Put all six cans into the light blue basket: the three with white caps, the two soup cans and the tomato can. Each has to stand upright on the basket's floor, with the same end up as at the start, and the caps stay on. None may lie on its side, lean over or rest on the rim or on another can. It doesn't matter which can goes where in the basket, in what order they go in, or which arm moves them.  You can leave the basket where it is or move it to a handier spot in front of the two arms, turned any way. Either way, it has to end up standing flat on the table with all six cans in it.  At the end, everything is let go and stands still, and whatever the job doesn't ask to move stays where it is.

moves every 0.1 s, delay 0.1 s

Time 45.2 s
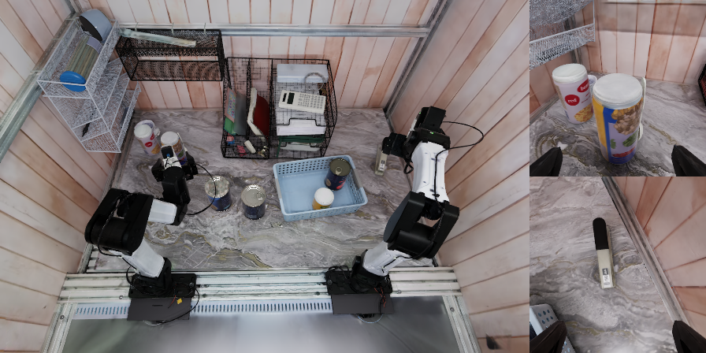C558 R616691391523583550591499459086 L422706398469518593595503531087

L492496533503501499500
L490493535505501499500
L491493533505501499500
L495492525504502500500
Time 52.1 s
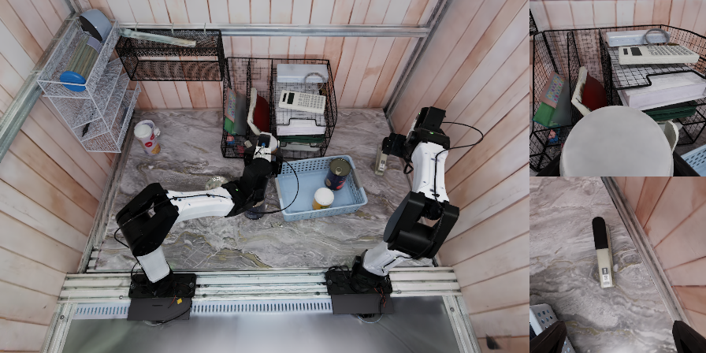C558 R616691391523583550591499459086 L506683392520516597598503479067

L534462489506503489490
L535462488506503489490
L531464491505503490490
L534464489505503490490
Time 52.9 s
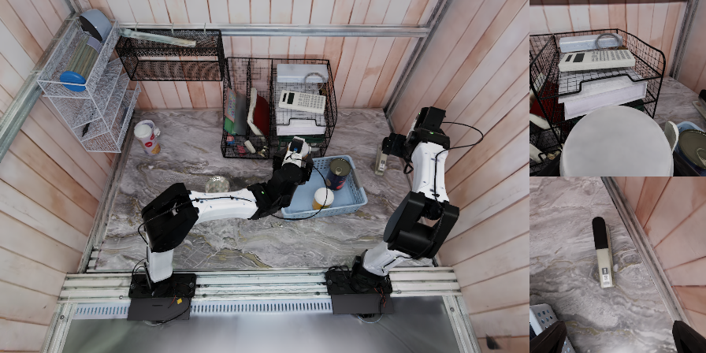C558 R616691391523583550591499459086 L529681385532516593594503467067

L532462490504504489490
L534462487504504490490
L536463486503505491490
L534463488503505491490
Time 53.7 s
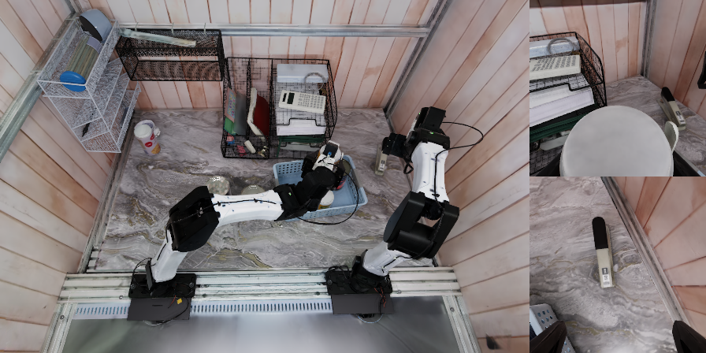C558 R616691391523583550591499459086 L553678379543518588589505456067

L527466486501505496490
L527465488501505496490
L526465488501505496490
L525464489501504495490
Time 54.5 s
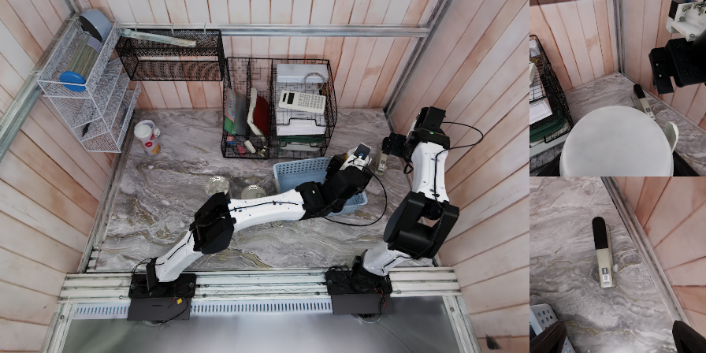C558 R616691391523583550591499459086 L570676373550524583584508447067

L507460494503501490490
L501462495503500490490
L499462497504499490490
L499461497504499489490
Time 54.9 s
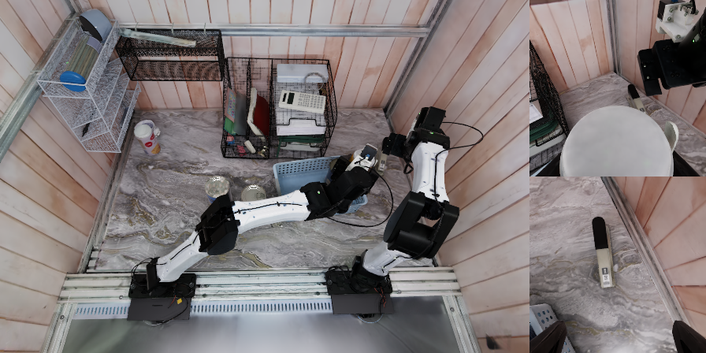C558 R616691391523583550591499459086 L574676372552525582583509445067

L499460497504499489490
L499460497504499489490
L499461497504499489490
L498466498503499490490
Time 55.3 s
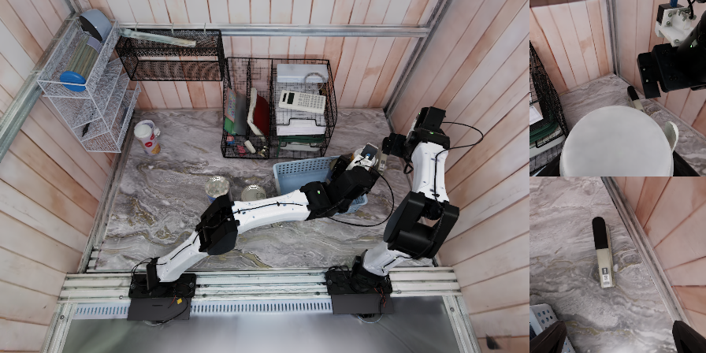C558 R616691391523583550591499459086 L574674372552523582583508445067

L497473499503499492490
L496480500502499495490
L495488501501499496490
L496495501501499496490
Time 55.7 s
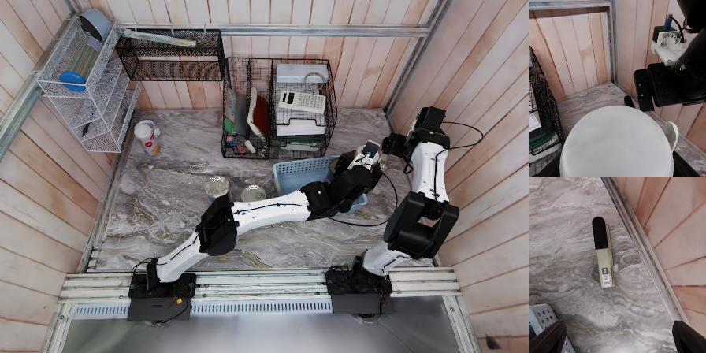C558 R616691391523583550591499459086 L575670371553518583584504445067

L496498500501500497490
L496504500
L497510499
L497512499499500502490
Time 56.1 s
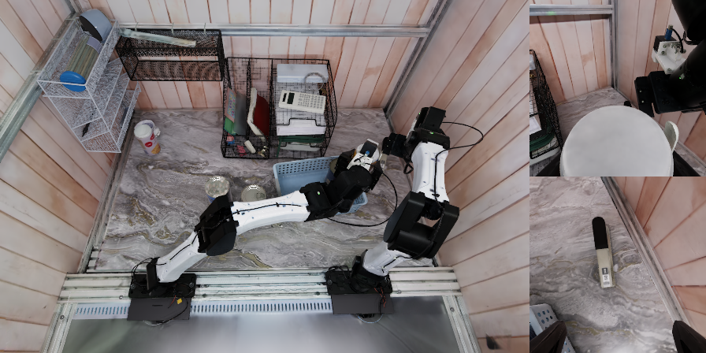C558 R616691391523583550591499459086 L575668372553515583584501446067

L497513499499500503490
L497511499499501503490
L497510499
L497508499499501503490
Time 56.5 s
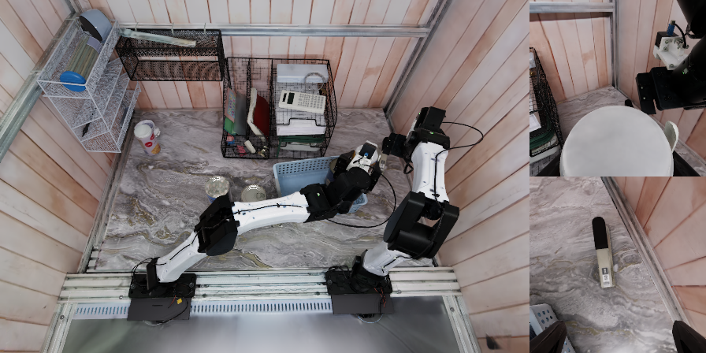C558 R616691391523583550591499459086 L574670372553515584584502446067

L498505499
L498504499
L498504499
L498504499
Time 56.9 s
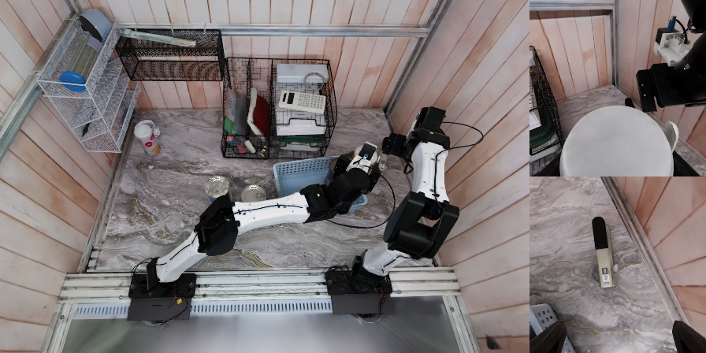C558 R616691391523583550591499459086 L574671372553516584584502446067

L498503499
L499502499
L500502500
L501503500
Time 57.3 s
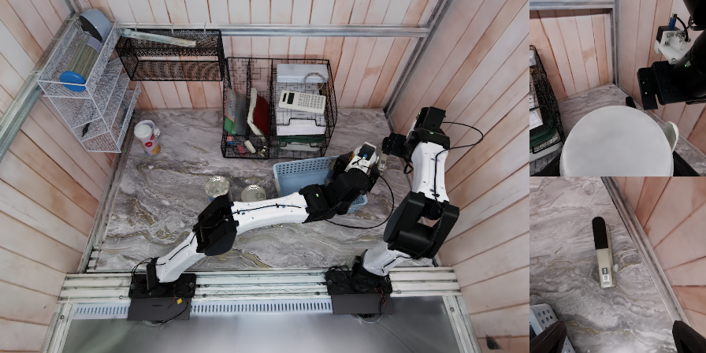C558 R616691391523583550591499459086 L574671371553516583584503446067

L501503500
L500503500
L500503501
L500503501
L500503501
L500502500
L500502500
L500502500
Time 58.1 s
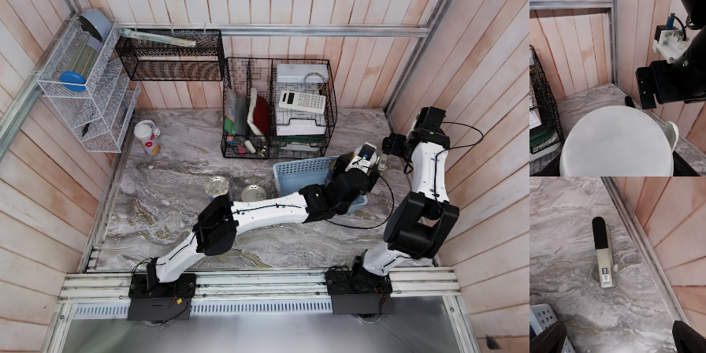C558 R616691391523583550591499459086 L574671371553517583584503445067

hold
hold
L500505500500500498490
L501509500501500496490
L501520500501500496490
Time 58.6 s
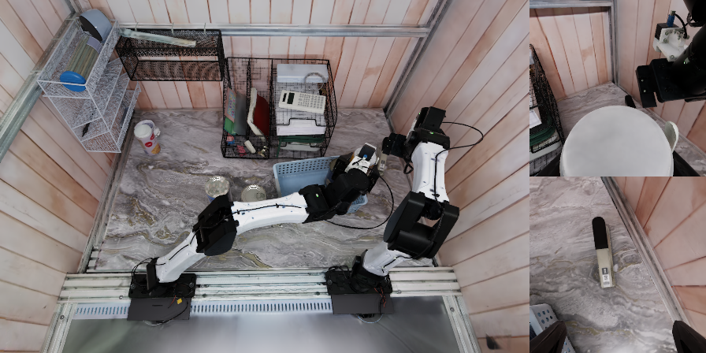C558 R616691391523583550591499459086 L574673371553517583584503445067

L501525499501500494490
L502529500502500493490
L502532500502500493490
L504522501502499493490
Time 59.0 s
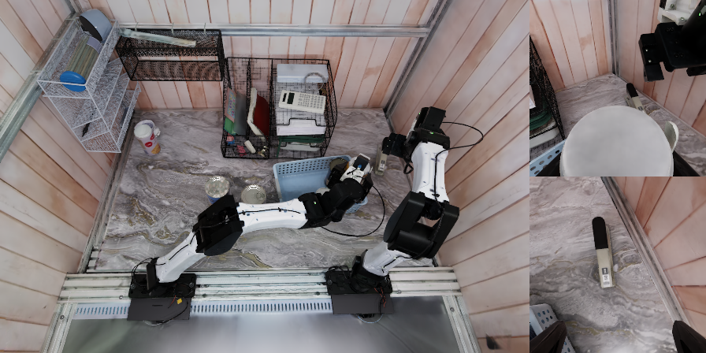C558 R616691391523583550591499459086 L573684371553519583584504445067

L505527501502499494490
L506535501501499495490
L505544501
L505555501
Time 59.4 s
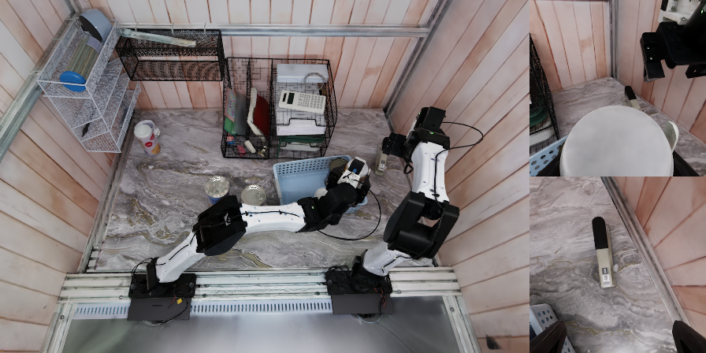C558 R616691391523583550591499459086 L572686371554513583584500445067

L504555501
L503549501499499502490
L503541501
L503533501
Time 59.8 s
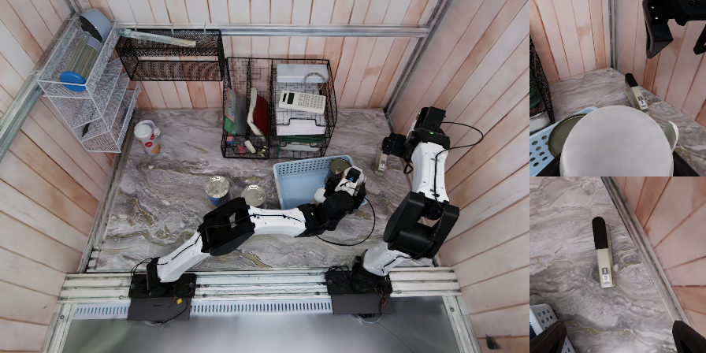C558 R616691391523583550591499459086 L573697371554515583584502445067

L502530501
L502531501
L501534501499499502490
L501536501499499503490
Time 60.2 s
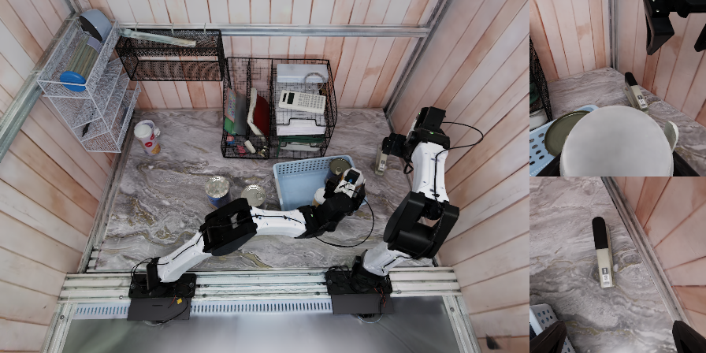C558 R616691391523583550591499459086 L573699371554514583584501445067

L501538501499499503490
L501537500499499503490
L501534500499499503490
L500530500499499503490
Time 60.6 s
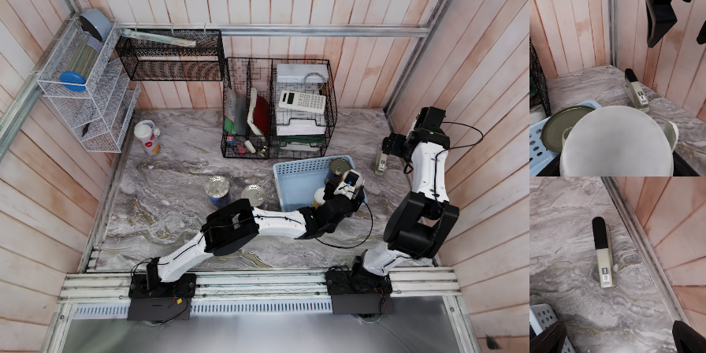C558 R616691391523583550591499459086 L573702371554515583584501445067

L501527501
L501526500
L501526500
L501526501
L500524500
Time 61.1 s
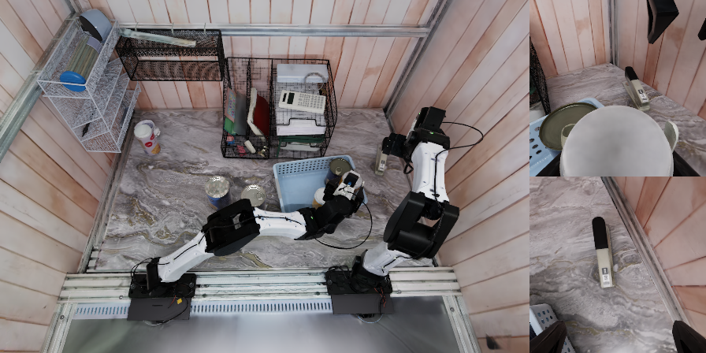C558 R616691391523583550591499459086 L573704371554515583584502445067

L500517500
L499505500
hold
hold
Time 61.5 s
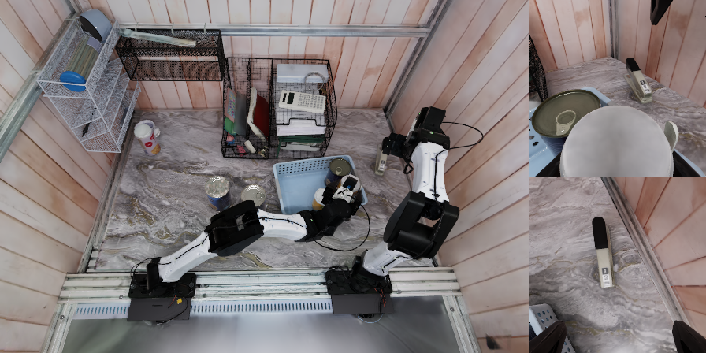C558 R616691391523583550591499459086 L573709371553517583584503446067

L500501500500500500514
L500501499500500500510
L500501499500500500507
L500509499498501504500
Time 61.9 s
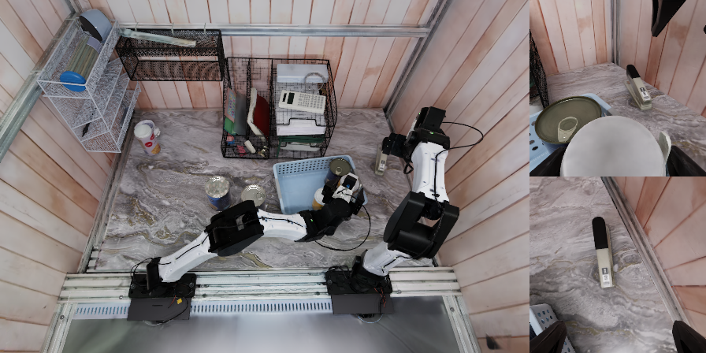C558 R616691391523583550591499459086 L573706371553513584585500447077

L500513498498501506500
L500514498498501506500
L500513498498501506500
L497505495498501506500
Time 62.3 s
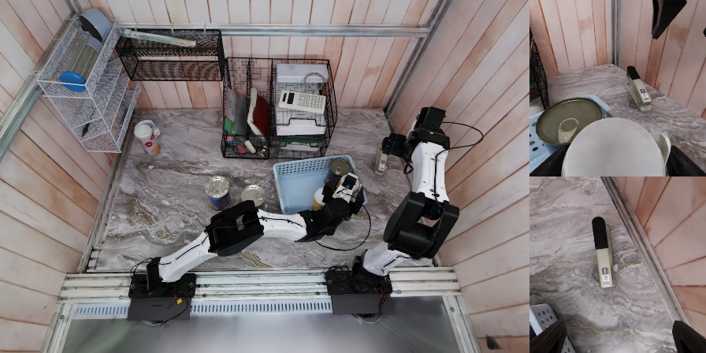C558 R616691391523583550591499459086 L573706371553513584585500447076

L494495491498501505500
L490481486499501503500
L486465483
L483455483
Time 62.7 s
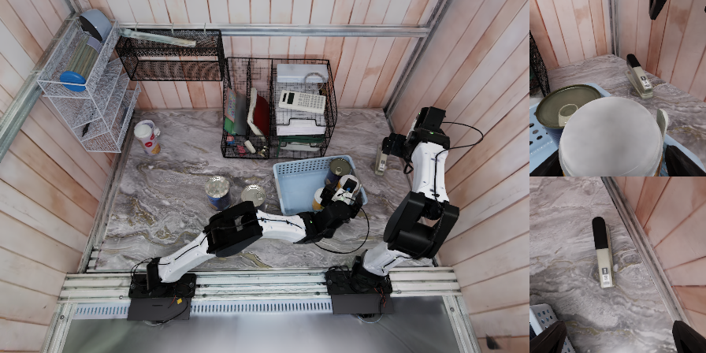C558 R616691391523583550591499459086 L572709368553519583584505446076

L480454486501499496500
L475464489500498498500
L471475492499497500500
L468482493498497501500
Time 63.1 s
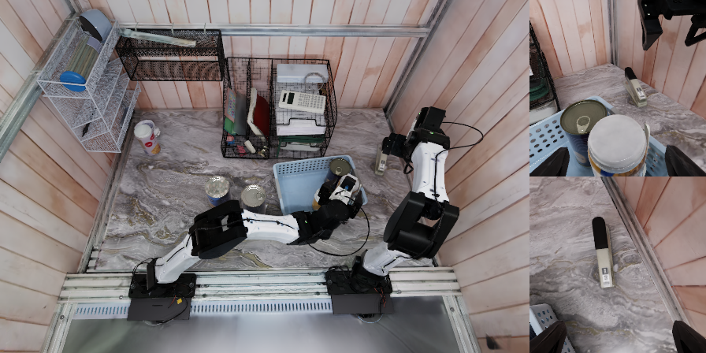C558 R616691391523583550591499459086 L567696363554517582583504445076

L467483494497496501500
L466483494497496500500
L465483495497496500500
L462487496497497500511
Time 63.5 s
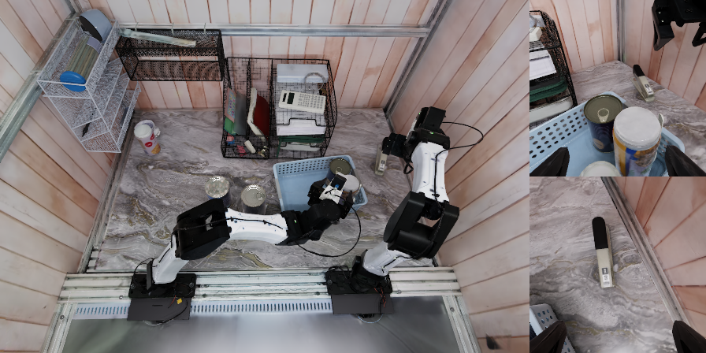C558 R616691391523583550591499459086 L557692361552520583584504446076

L461489497497497500511
L460492498497497500507
L460493500497496500500
L459495500497496500500
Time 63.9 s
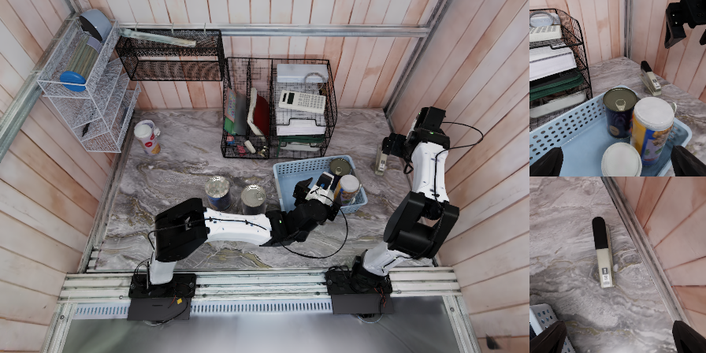C558 R616691391523583550591499459086 L546689358551523583585503447086

L458496502497496501500
L456498504497496501500
L456499505496496501500
L456501505496496501500
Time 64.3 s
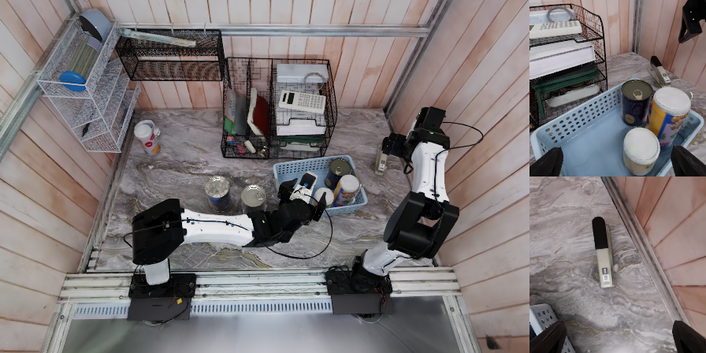C558 R616691391523583550591499459086 L534687358548526584586503449086

L457502504496497501500
L457505503496497501500
L457506503496498501500
L458507503495498501500
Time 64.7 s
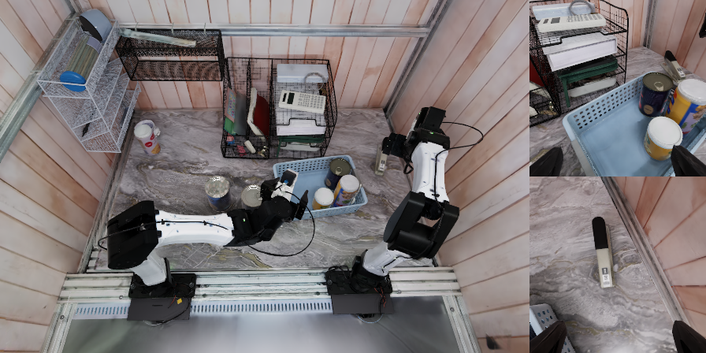C558 R616691391523583550591499459086 L521687358545530584588503452086

L459507503495498502500
L460507503495498502500
L460509502496498502500
L460510501495498502500
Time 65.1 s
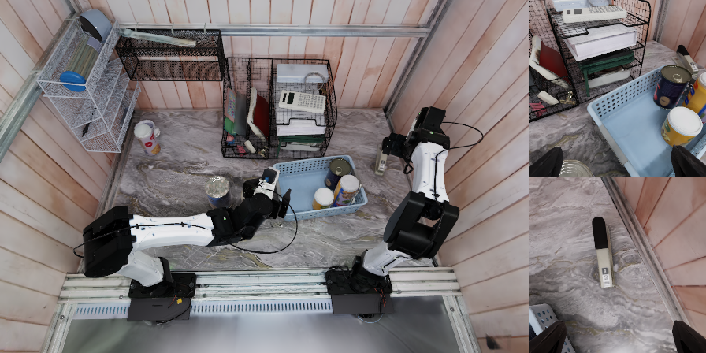C558 R616691391523583550591499459086 L509688359543533584589502454086

L461511501495498503500
L462509501495498502500
L462510501495499503500
L462512500495499503500
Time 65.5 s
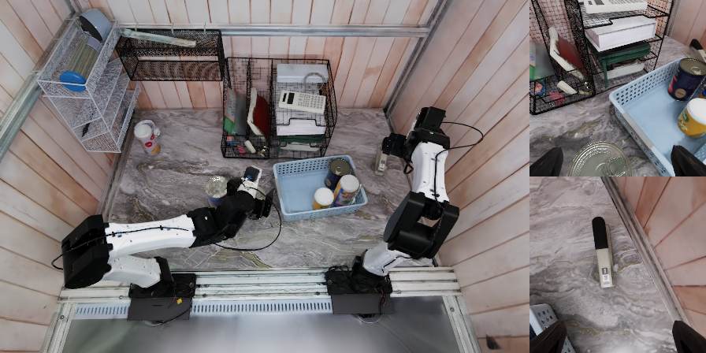C558 R616691391523583550591499459086 L496689360540536584590501457086

L462512500495499503500
L463513500495499503500
L464513500495500504500
L465514499495500504500
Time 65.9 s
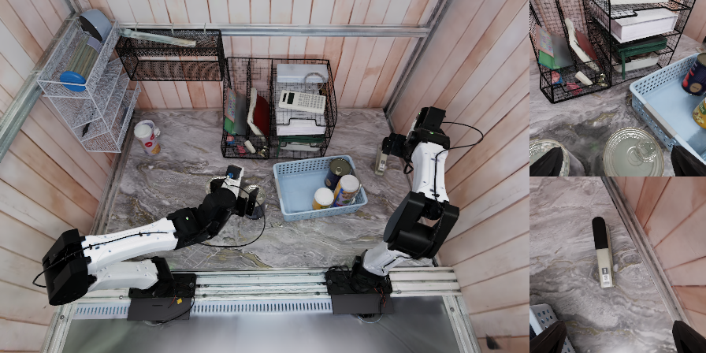C558 R616691391523583550591499459086 L484690361537539584591499460086

L465515498495501504500
L467516498496501504500
L470516499496501504500
L474517499497501504500
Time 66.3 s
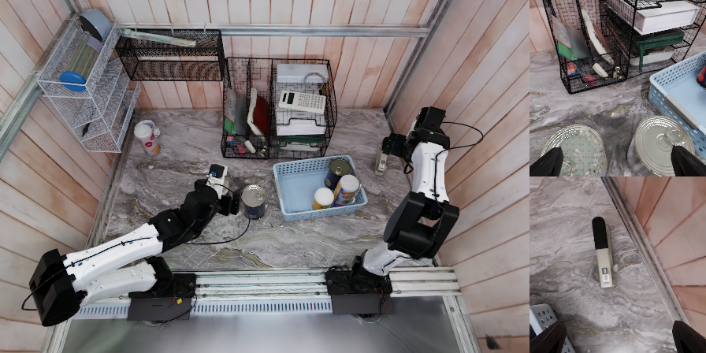C558 R616691391523583550591499459086 L473691361535542584593499462086

L475518499497501503500
L477520499497501503500
L480520500498501503500
L486518500498501502500
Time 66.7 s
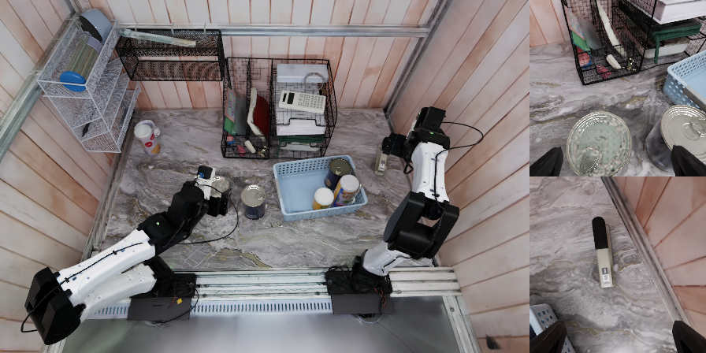C558 R616691391523583550591499459086 L464695362532544584593499465086

L491518500
L495514500499501501500
L497511500
L498508501
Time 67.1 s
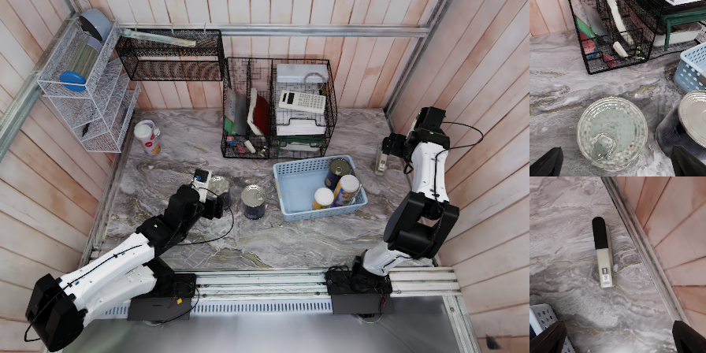C558 R616691391523583550591499459086 L461701362531548582594500465086

L498508502
L497508502502500500500
L498507502
L498504503
